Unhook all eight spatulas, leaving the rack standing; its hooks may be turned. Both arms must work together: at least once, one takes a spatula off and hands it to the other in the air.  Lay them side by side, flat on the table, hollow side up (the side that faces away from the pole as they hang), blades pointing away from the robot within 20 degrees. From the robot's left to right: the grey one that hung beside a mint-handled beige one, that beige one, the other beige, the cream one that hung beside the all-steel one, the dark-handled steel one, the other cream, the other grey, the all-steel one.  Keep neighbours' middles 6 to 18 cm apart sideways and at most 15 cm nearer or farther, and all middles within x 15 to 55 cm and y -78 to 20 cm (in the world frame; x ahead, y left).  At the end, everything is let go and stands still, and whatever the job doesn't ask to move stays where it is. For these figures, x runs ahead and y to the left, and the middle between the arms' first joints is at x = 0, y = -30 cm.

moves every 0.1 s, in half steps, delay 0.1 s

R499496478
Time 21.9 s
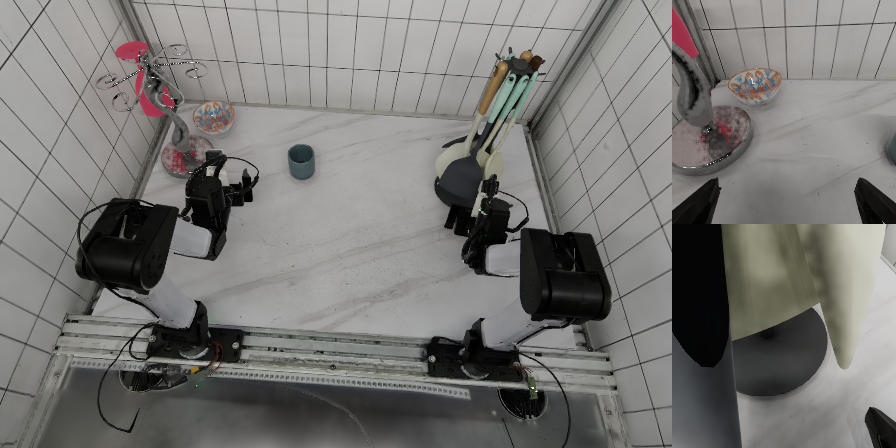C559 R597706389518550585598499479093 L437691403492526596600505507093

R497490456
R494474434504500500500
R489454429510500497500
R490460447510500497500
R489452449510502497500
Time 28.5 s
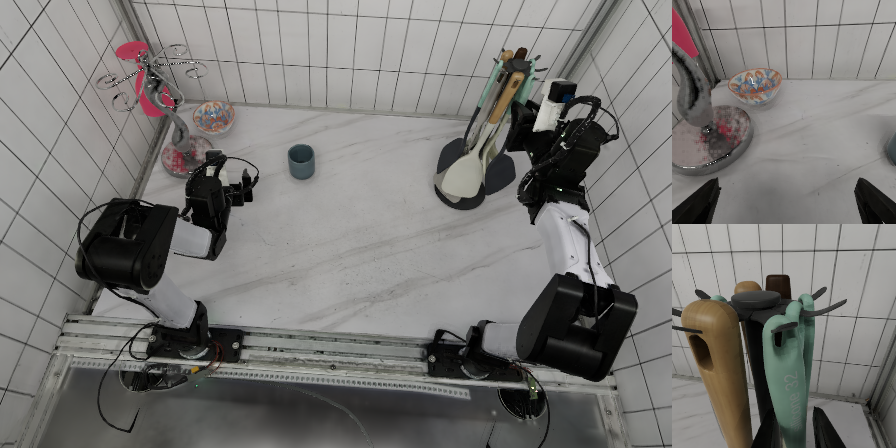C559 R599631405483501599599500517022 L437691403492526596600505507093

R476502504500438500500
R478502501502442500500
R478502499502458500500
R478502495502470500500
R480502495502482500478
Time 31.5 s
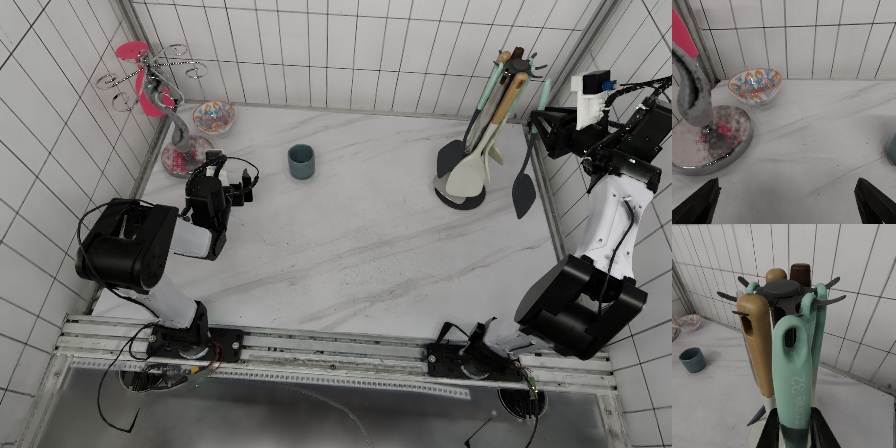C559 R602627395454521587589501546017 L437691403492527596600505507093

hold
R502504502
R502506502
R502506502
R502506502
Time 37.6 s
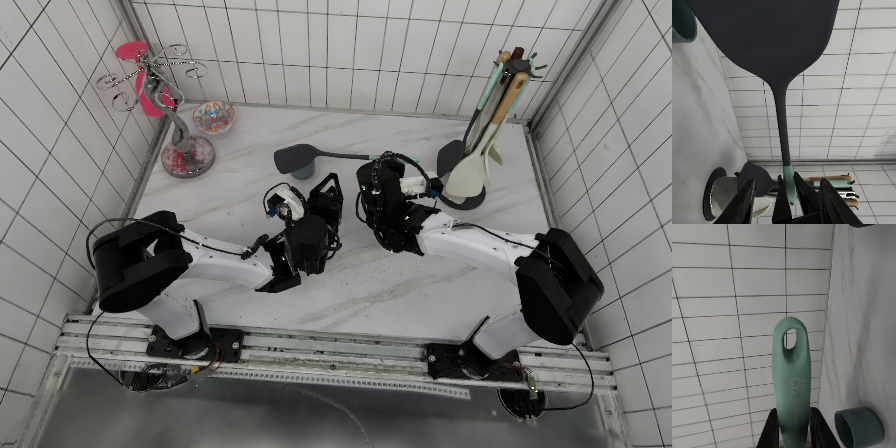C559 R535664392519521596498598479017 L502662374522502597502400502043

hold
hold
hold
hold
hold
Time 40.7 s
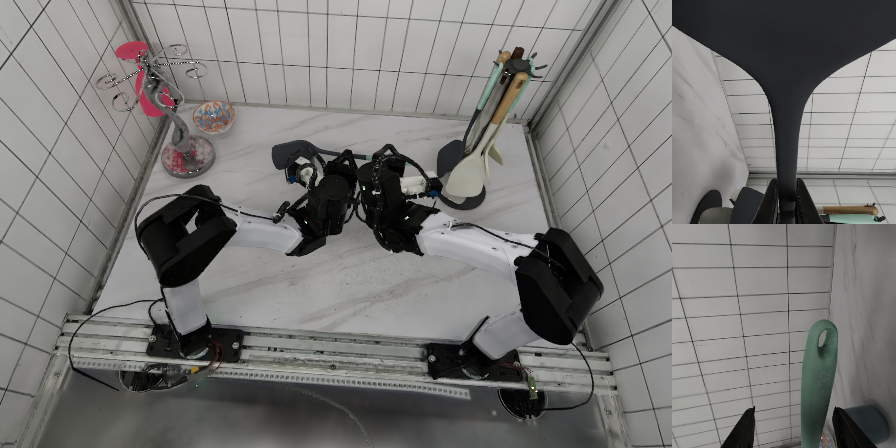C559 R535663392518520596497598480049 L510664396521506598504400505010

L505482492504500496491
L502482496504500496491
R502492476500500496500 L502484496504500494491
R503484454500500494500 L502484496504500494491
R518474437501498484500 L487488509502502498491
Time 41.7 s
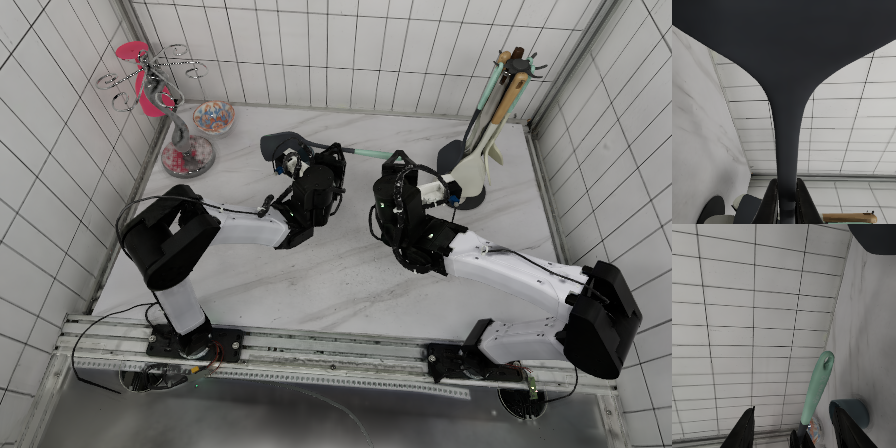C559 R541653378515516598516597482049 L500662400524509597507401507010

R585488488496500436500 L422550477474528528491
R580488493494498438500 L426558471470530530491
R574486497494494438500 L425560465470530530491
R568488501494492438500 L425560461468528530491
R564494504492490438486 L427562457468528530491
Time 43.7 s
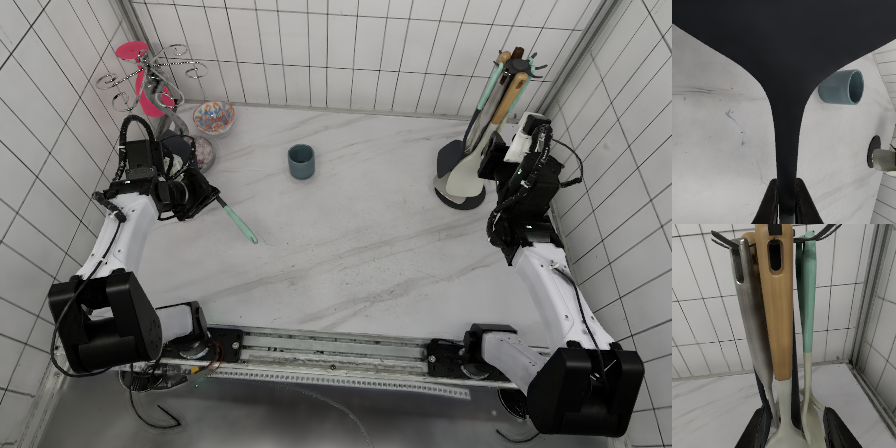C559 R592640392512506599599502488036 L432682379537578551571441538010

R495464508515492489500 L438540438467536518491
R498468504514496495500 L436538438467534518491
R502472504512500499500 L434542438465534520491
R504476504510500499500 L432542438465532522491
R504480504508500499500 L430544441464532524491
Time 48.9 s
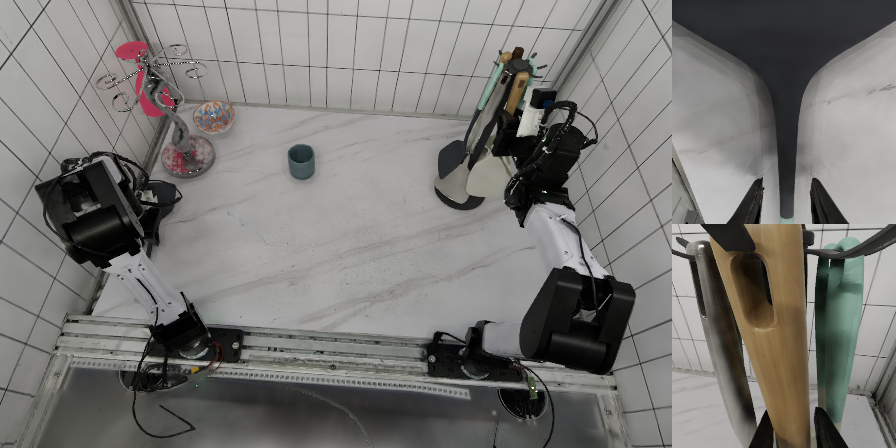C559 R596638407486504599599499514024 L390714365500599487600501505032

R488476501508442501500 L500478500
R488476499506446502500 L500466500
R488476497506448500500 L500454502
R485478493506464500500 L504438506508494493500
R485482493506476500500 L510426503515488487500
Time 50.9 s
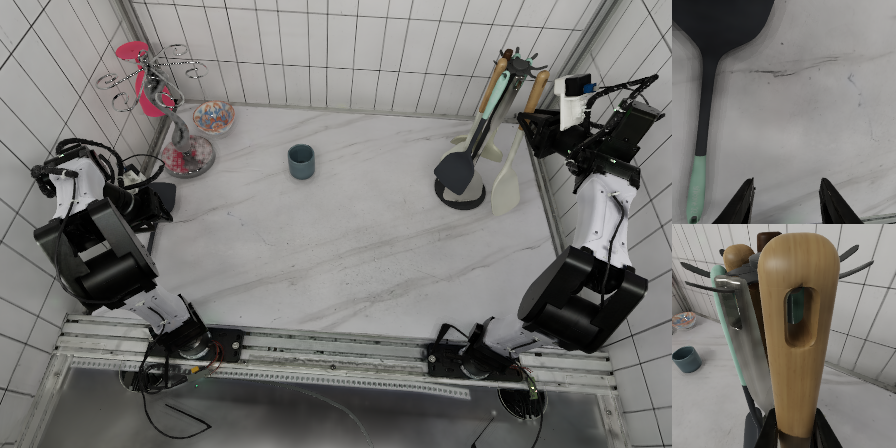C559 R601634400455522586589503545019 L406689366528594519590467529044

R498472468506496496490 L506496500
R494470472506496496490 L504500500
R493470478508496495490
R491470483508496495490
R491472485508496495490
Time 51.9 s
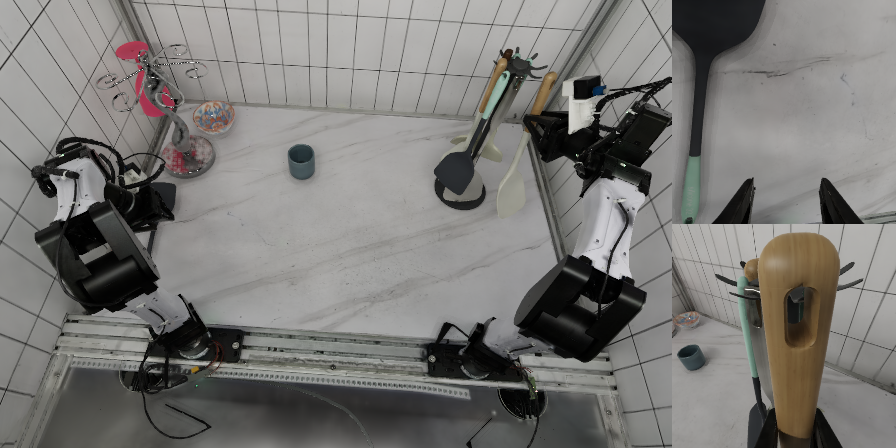C559 R601630396454521586588500547019 L407689366529594520590466528044

hold
R502506504
R502508504
R502508504
R502506504
R502506504
R502506504
R502506504
R502506504
R502504502
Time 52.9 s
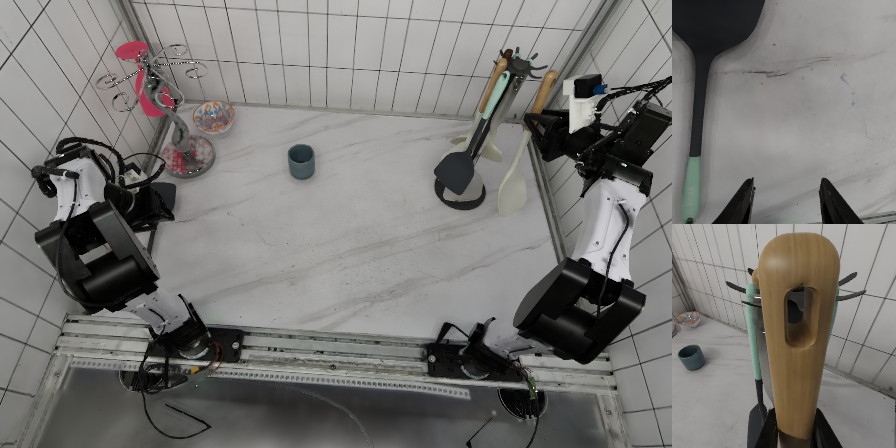C559 R601630396454521586588500547019 L407689366529594520590466528044

hold
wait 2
R512500475505504510490 L526488500507492491500
R523500448507508522490 L552476503515484483500
R522502432510516533490 L576462505524476474500
R507490427515518541490 L585452514530472470500
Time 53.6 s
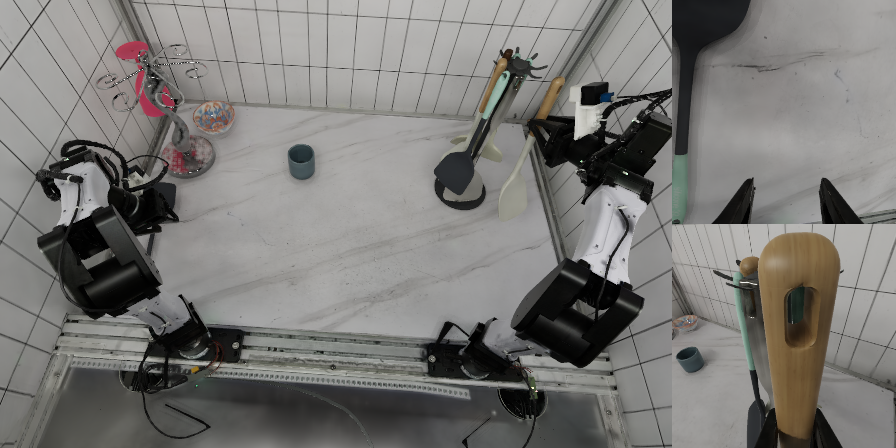C559 R606634391459518589591507541019 L412688365532592524587462529044

R486476445519520543490 L588452520530470468500
R479472459519522543490 L588456522530468466500
R474474478515528545490 L588458524528468464500
R475480490511534545490 L584456526528466464500
R470484502509538547490 L582452531530466464500
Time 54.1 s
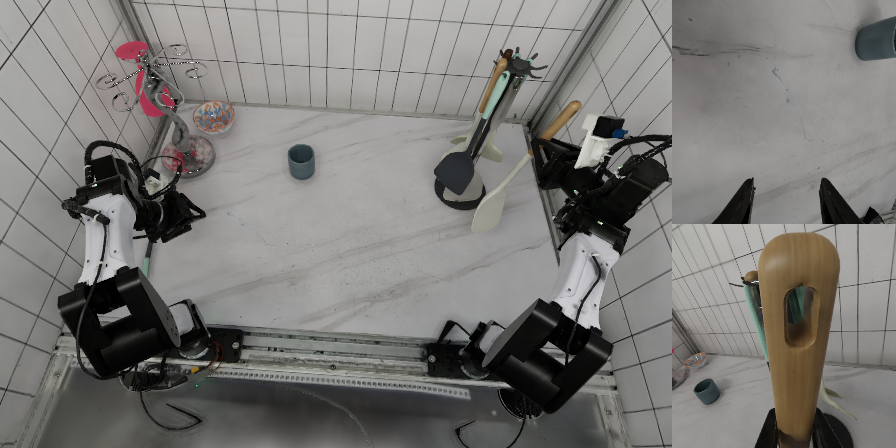C559 R601634382468503595591528530019 L430682364541580543575443533044

R474490508507542548490 L580452533530466464500
R477496516505548548490 L579452535528466466500
R479502519503552550490 L575450537528464466500
R479508521503552550490 L571450541528462466500
R481512519503554552490 L565450544528458468500
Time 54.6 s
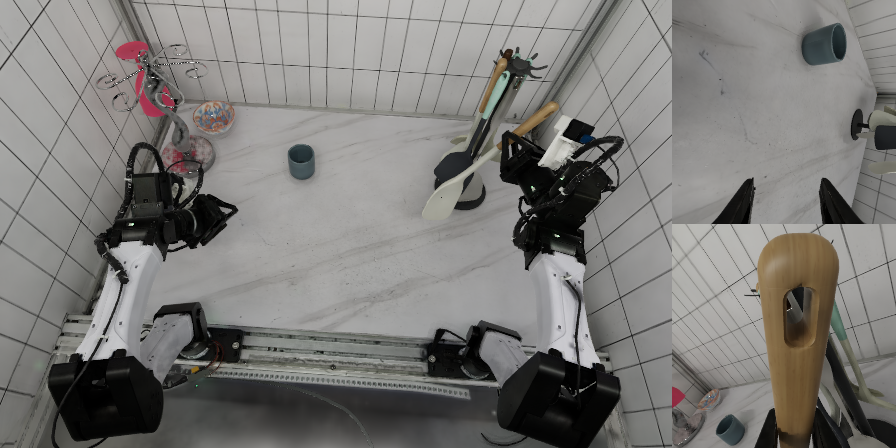C559 R587635385484498599585551515019 L450679364548565558561427532044

R481516517504554554490 L563446548530456468500
R477516514506552556490 L560440552532454466500
R475520514508548556490 L558436554534450464500
R475526512508544558490 L556434554536450464500
R472526508510540557490 L558432554536450462500
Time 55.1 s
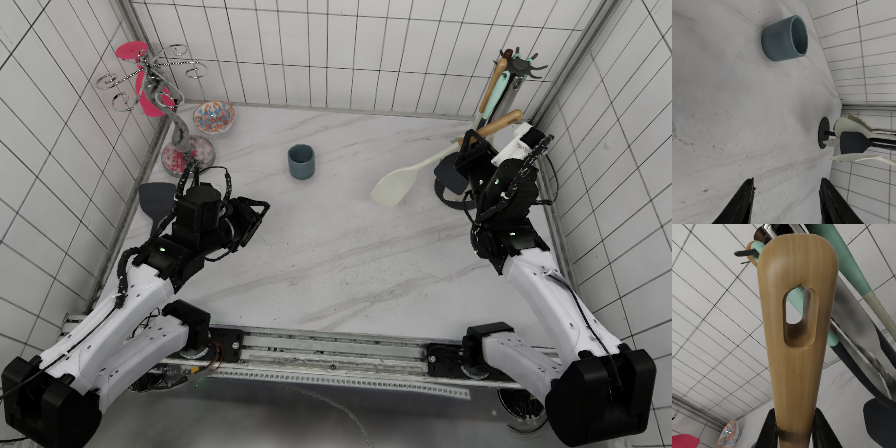C559 R572642389502502600569572498019 L468675365549551571547416528044

R468522504514536557490 L556432556536450462500
R464520502516532557490 L556428554535450460500
R460520501516528555490 L557424550537452457500
R460520499516524555490 L559422546539454455500
R456518499518520557490 L559418542539456453500
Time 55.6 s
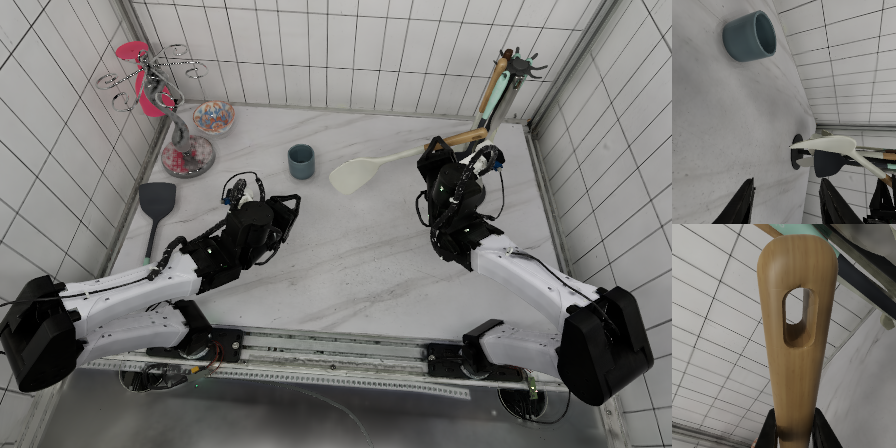C559 R558652391512504599548587490019 L484675370540537584535409523044

R454514499520518557490 L561412542539458451500
R448512499520516557490 L565404540539460449500
R450506499520514555490 L565400538537462447500
R458496501522512553490 L554406532533466450500
R470488500521510549490 L540416525529470454500
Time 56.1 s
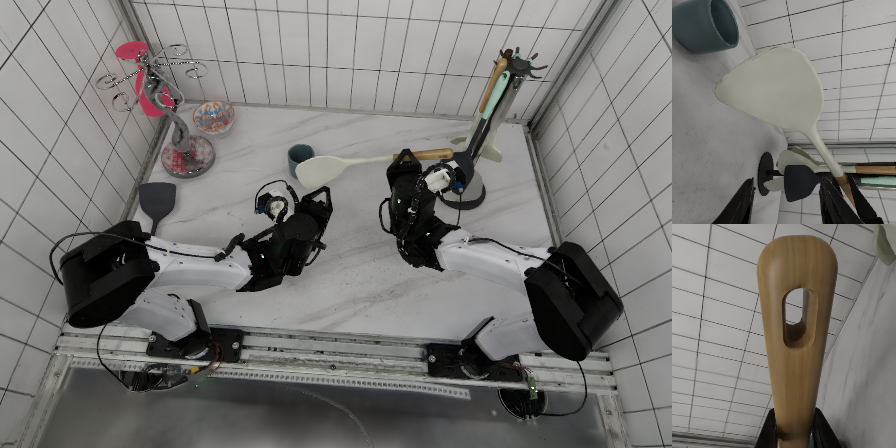C559 R543662392515506599527596491019 L500671374530516594519402511044

R488482499519510539490 L519430519522476462500
R490482499516510533490 L505444514516484473500
R488482499514508529490 L495454510511488479500
R484488499514506527490 L497464510507492485500
R486492497512504523490 L499470508505494488500
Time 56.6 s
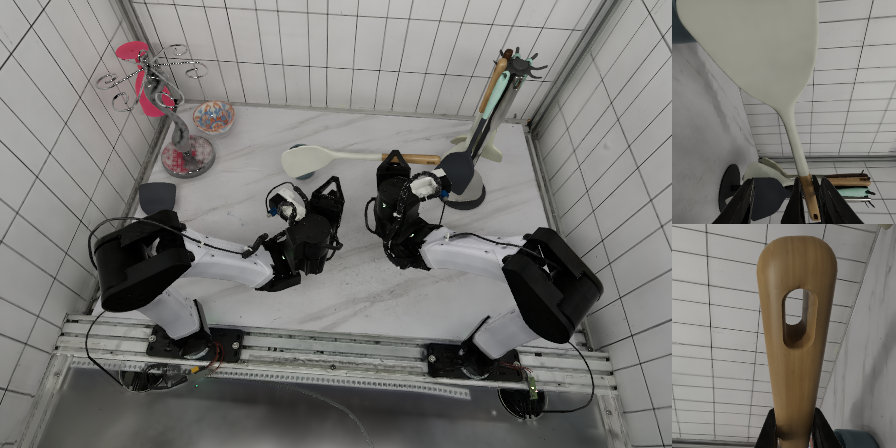C559 R538663392516503599514599495019 L502666375524506597507400505044

R490492497511506521490 L501472508505494490500
R492490499511506521490 L500476506505496492500
R490488499511506521490 L500488504504498494500
R490488499509504521490
R496486496509504519490
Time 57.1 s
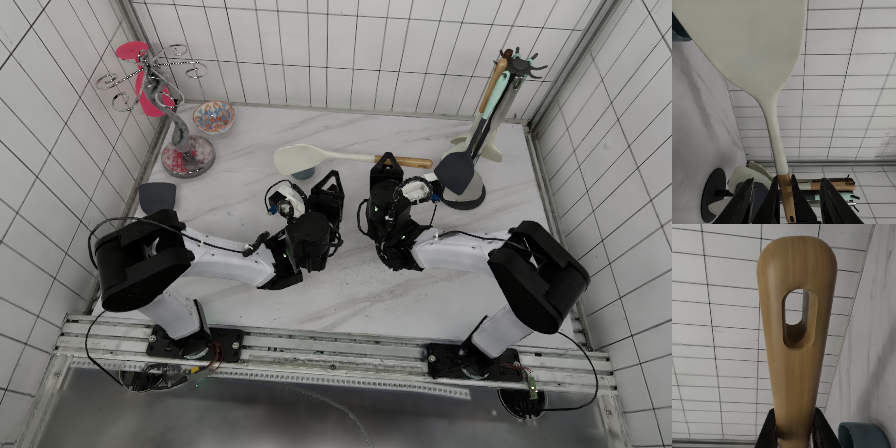C559 R535665392516503599509600496019 L503662376522502597501400502044

R500486496509504515490
R504486498507506514490
R504488498507506512490
R504488498507504512490
R504490496507504510490
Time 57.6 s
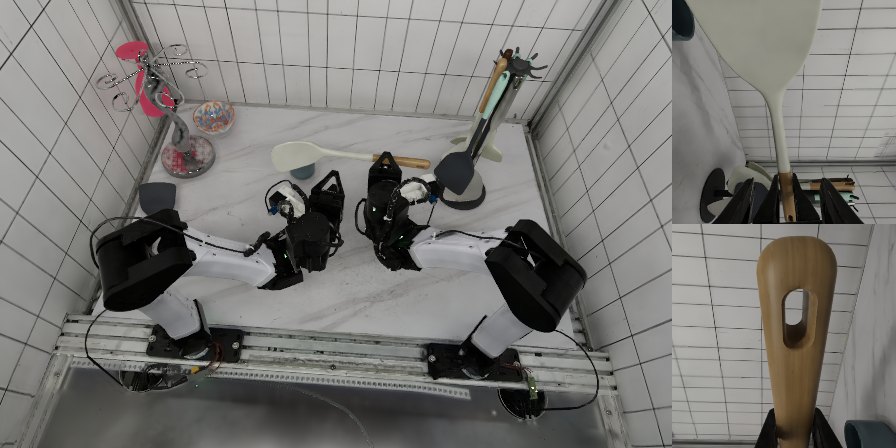C559 R535665392516502599505600498019 L503662376522502598502400502044

R504490496505504510490
R504494498502502506490
hold
hold
hold
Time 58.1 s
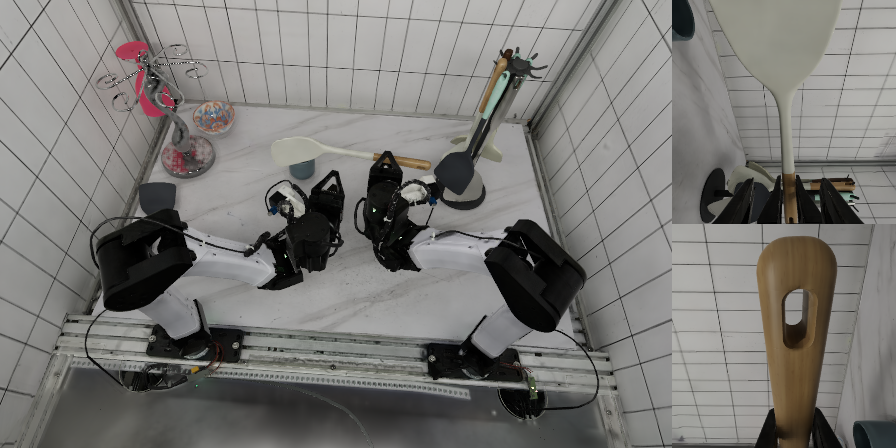C559 R535664392518500598501600499019 L503662376522502598502400502044

hold
L511500521
L523500541
L534496558
L534492566
L533490568
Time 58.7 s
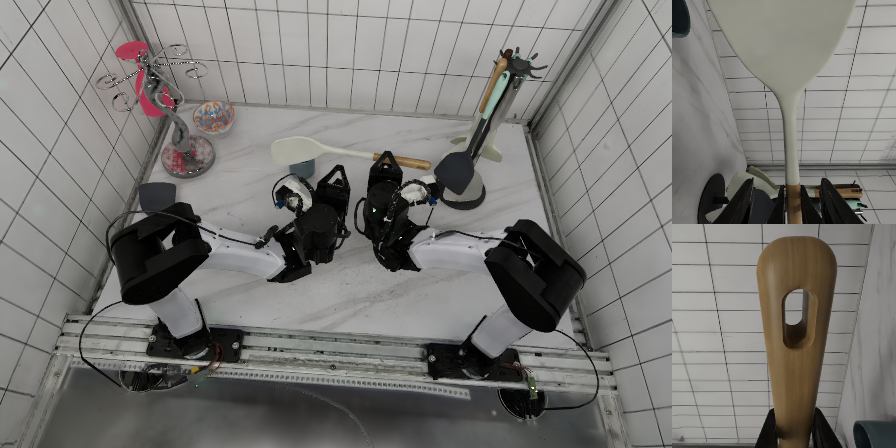C559 R535664392518500598501600499019 L506663383520503598502400502044

L531494568
L526496564
L522498557
L517498541
L514498527
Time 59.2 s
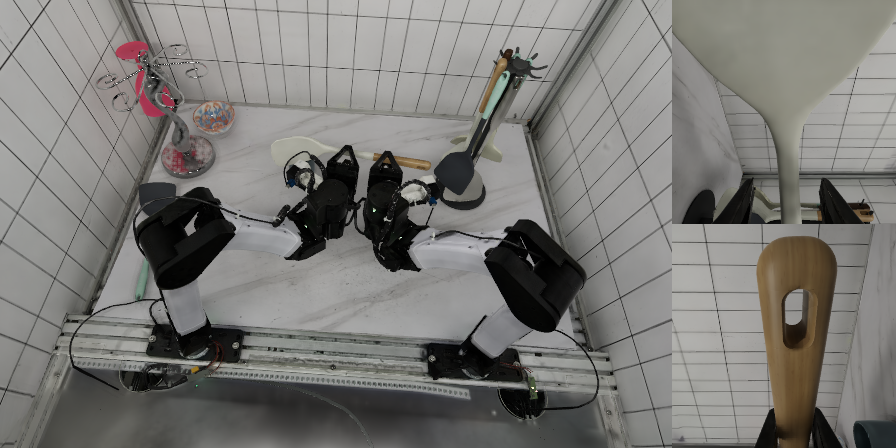C559 R535664392518500598501600499019 L510663395520503598502400502044

L509498515
L507498510
L504496506
L502496506
L502496506500500500460
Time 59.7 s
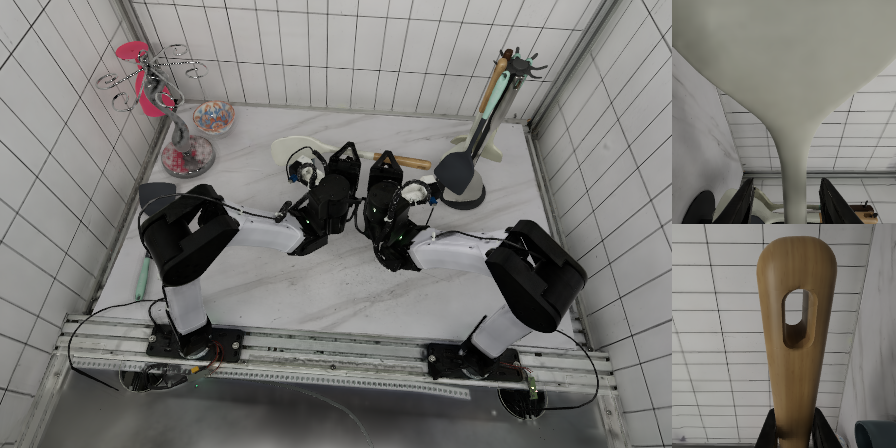C559 R535663392518500598501600500019 L511663396522503598502400503044

L502496506500500500460
L500498504500500500477
L498506502498500504487
L498508502498500504487
L498508502498500504487
R500502500500500498532 L498508502
R498502500500500498532 L498508502
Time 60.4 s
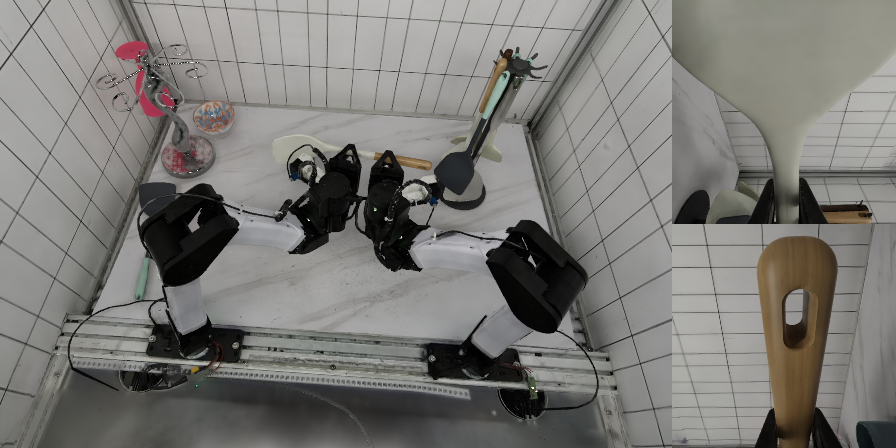C559 R535663392518500598500600500024 L512662397522502597501400502014

R498502500500500498526 L498506502
R500504500 L502490496
R498506500 L502486496
R498506500 L502486496
R500502474500500494500 L502486496
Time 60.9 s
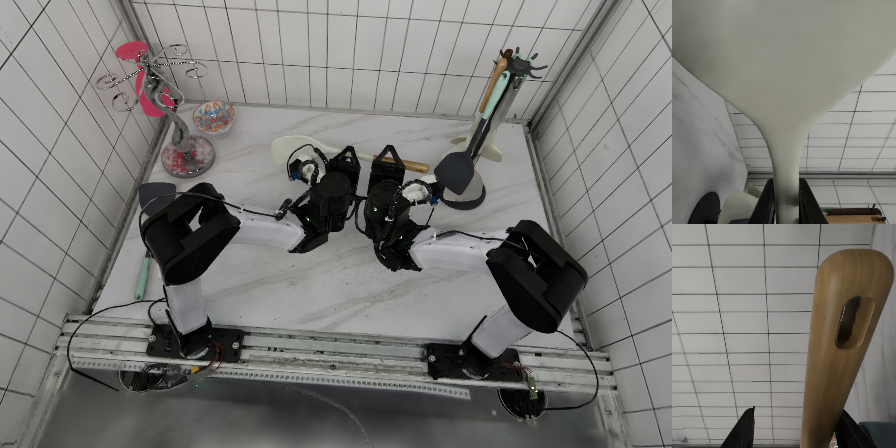C559 R535663392518500598500600500049 L511664398522505597504400504014

R501500450497500492500 L502488496
R519490431497500480500 L487492511500502498490
R543480427496504468500 L474496526496504500490
R568480443491508455500 L454506527489512511490
R575486457488508443500 L435514524481518519490
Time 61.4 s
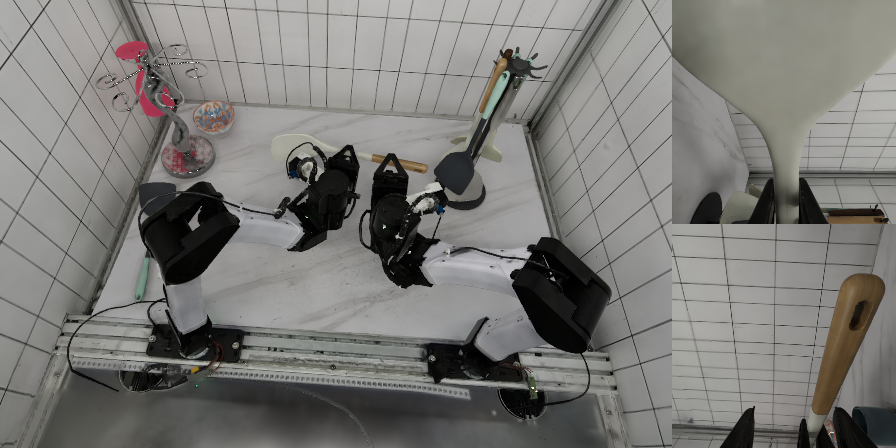C559 R538657381514496599509600502050 L509665401523508597507400506014

R578492475484508435500 L430516501476526526490
R579500485481506431500 L439518484474532530490
R576502495479504429500 L450530467470534532490
R570504497479500427500 L453544459466536536490
R564506502477498427500 L453552453464536538490
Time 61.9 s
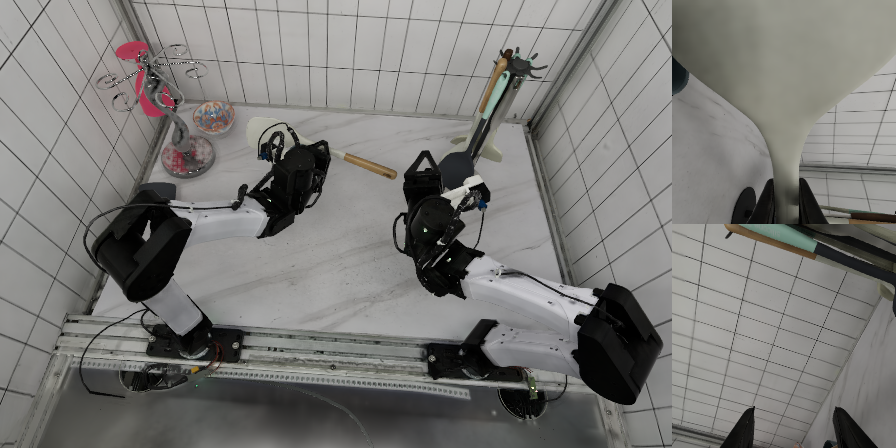C559 R556647377520493598539592498050 L495666402533526591525405518014

R563508506475496426500 L450554447464534538490
R557510510475494428487 L450552443464534538490
R553510514475494429487 L450552439464534538490
R547506517477492431493 L448552437464534538490
R546498521477492433500 L448546437466534538490
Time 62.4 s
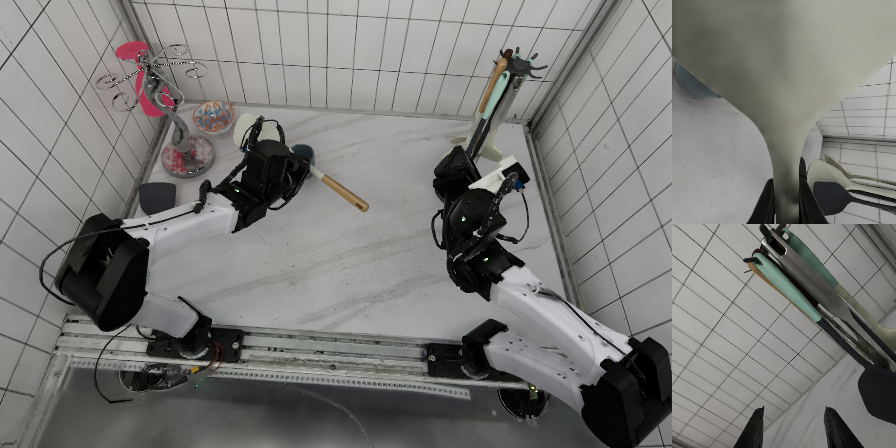C559 R572642378521495598571569489037 L484673394540552575550418530014

R544488523480490437500 L450538439468534536490
R542480525484490439500 L452526441470534534490
R538484530484488439500 L454522445472532532490
R534488534484488439500 L452522443472532532490
R531490542484488441500 L450526443470532534490
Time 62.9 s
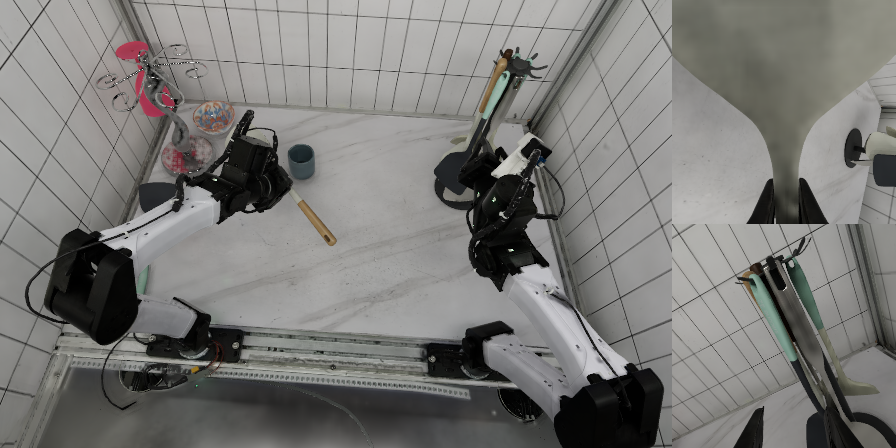C559 R584637382519496598591537483037 L474681386538574555572439533014

R527492546486490441500 L450530443470532534490
R524494553486490443500 L450532447470532534490
R524492557488490443500 L450542447468532536490
R513486541495492460500 L448550449466532536490
R504482524502494476500 L448552449464530536490
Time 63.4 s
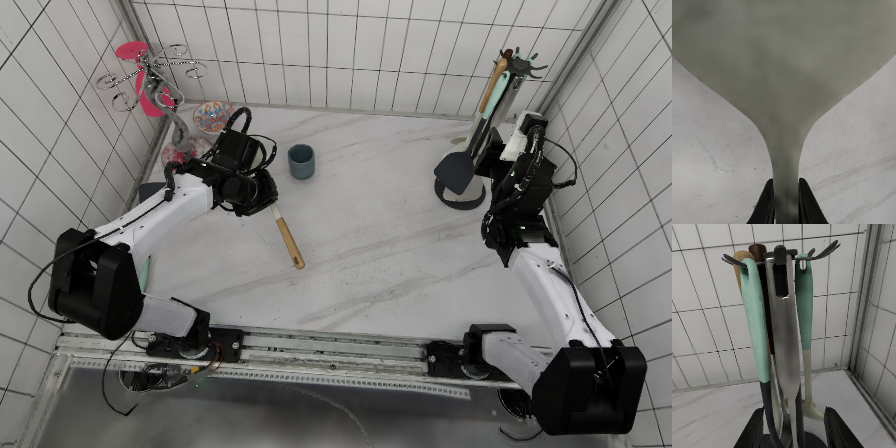C559 R591638392516502599599502484037 L466687378529589535588461526014

R495480508505494488500 L449550451466530536490
R496480504506496496500 L449548453466530536490
R498484504 L451548457468528536490
R500484504 L453544463472524534490
R502486504 L458536469476518530490
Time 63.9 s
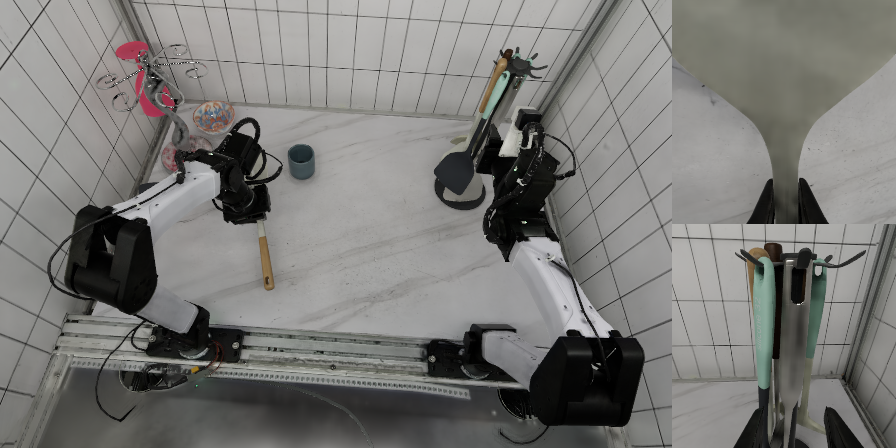C559 R590636392513500599599497487037 L460697372515598513598483514014

R502492504 L466520476483512521490
R502500502 L471516482487508519490
R502504502 L473514484487506517490
L473516484487504517490
L475518484485504517490
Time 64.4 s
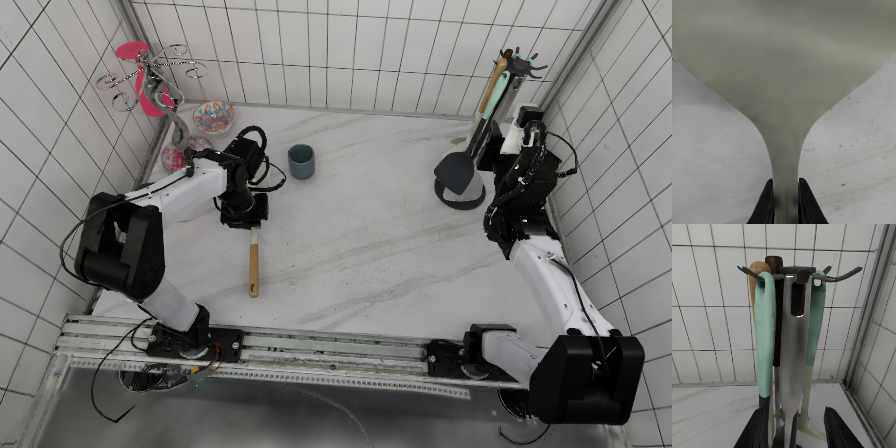C559 R590635393513499599599497487037 L457701371507600506600492506014

L475516482487504517490
L475516482485504517490
L475514482487504517490
L479510481487502513490
L483504483491500511490
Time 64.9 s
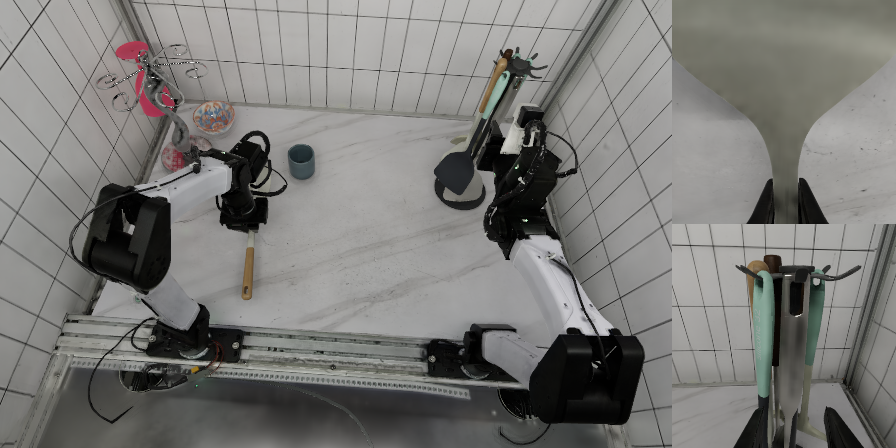C559 R590635393513499599599497487037 L455704370502600502600498502014

L485500485491498509490
L485500485491496509490
L487500485491496509490
L487500483492496507490
L489500485492496507490
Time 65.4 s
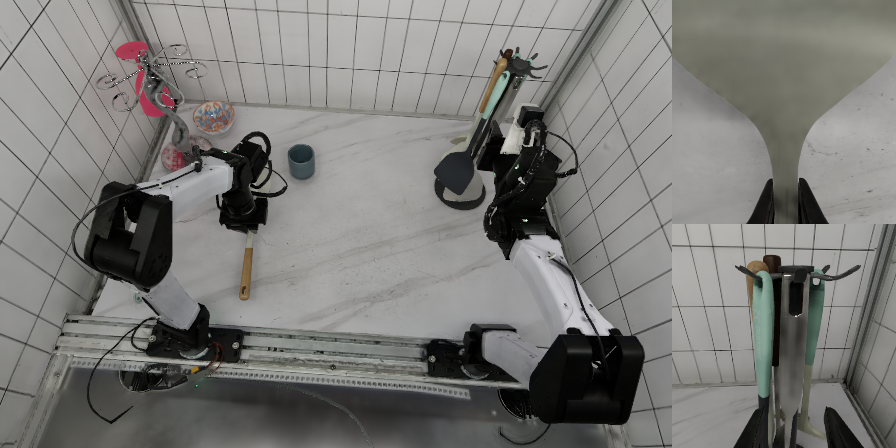C559 R590635393513499599599498487037 L454704370500600500600500501014

L491500489494496504490
L493500492
hold
hold
hold
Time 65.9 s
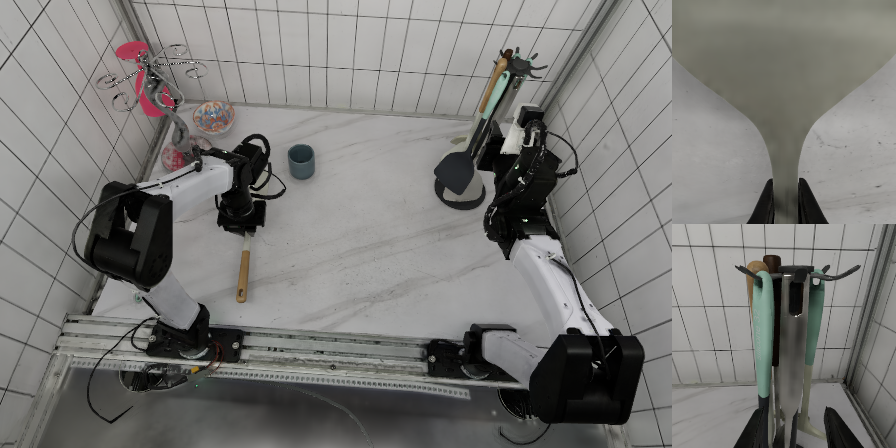C559 R590635393513499599599498487037 L453704368498600498600502502014

hold
R505500514 L500518502
R508498530 L500534502
R511496541498498502500 L500548502
R511486545 L500556498
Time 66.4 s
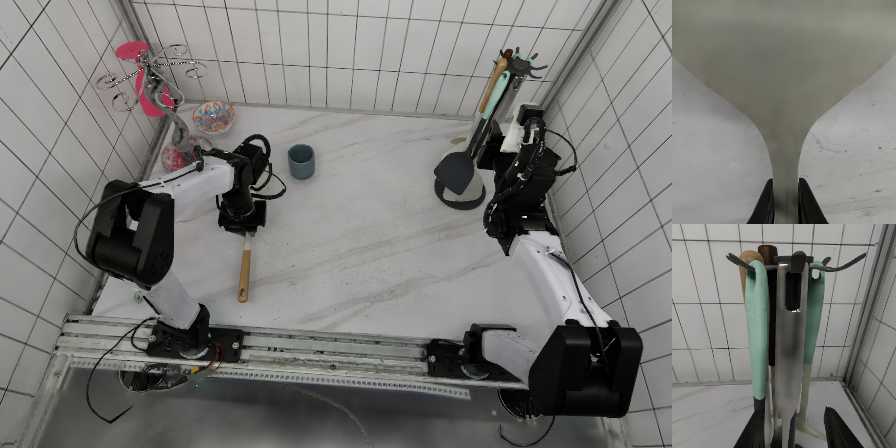C559 R591637397514502599599497486037 L453707368498600498600502502014

R509480545 L500550498
R505480546504496502500 L500540502
R500486536 L500526502
R498486526 L500518500
R499486514504486500500 L498514498502502500523
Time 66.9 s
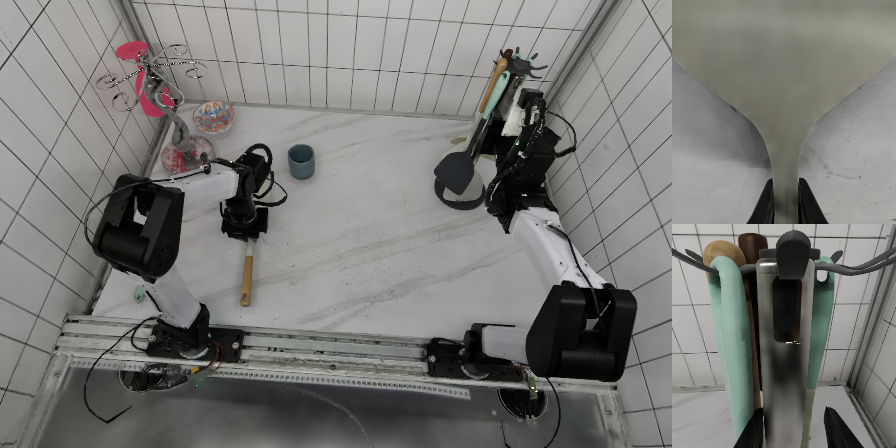C559 R593637405513503599599498487037 L453712369498600498600502503014

R499484508506476500500 L498512494500502500523
R498486504504462500488 L495512492500502500519
R492488503504452500488 L495512490
R488488503502446500493 L495504490
R484488501502442500500 L498494496
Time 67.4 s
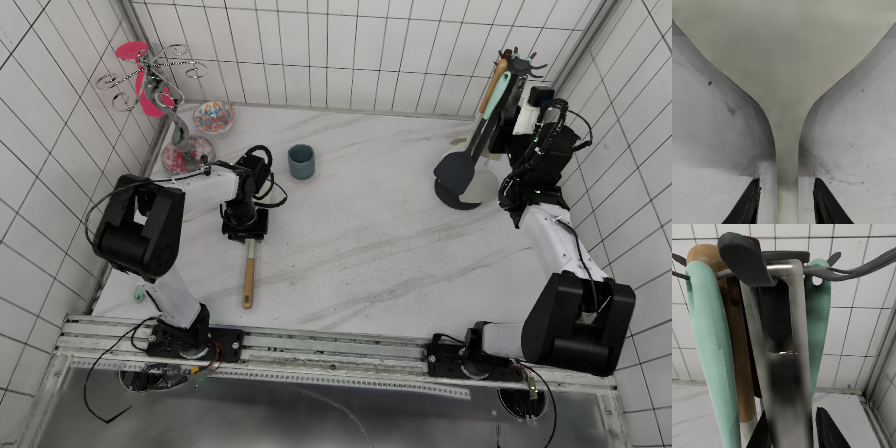C559 R597636407494502600600499506026 L453714368498600498600502503036

R476488500502438500500 L500482500
R474490498502436500500 L500476500
R476490496504436500500 L500464500
R480490495504436500500 L502452504
R482490493502440498500 L505434508509494491500
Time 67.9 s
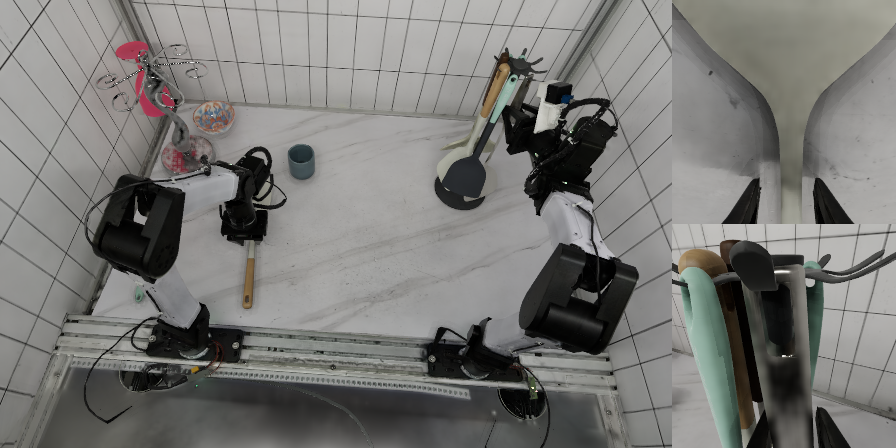C559 R597636409461501592592501539026 L453712367497600496600503503036

R482490493502444498500 L508422505517488483500
R481492489502460498500 L514414501522482474500
R479500489500472500500 L524412500526476466500
R481504489498484500474 L534422496526472462509
R488504495498490500474 L538432491523472460509
